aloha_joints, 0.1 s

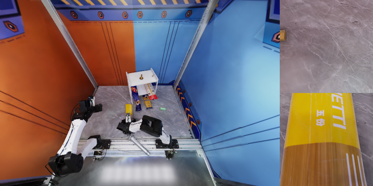R joints 75 119 62 -10 49 59, 233 50 21, 80 5 -59, 8 -100 2, 96. L joints 8 53 48 -38 1 0, 284 345 211, 72 10 -69, 14 -99 0, 87. Camera -127 -67 890, 65 0 -76, -1 -100 -1
[0.147, 0.925, 0.833, -0.659, 0.016, 0.007, 0.90, 1.309, 2.073, 1.080, -0.175, 0.859, 1.023, 0.99]

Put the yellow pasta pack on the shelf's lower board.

[0.147, 0.925, 0.833, -0.659, 0.016, 0.007, 0.90, 1.300, 2.085, 1.061, -0.130, 0.822, 1.002, 1.00]
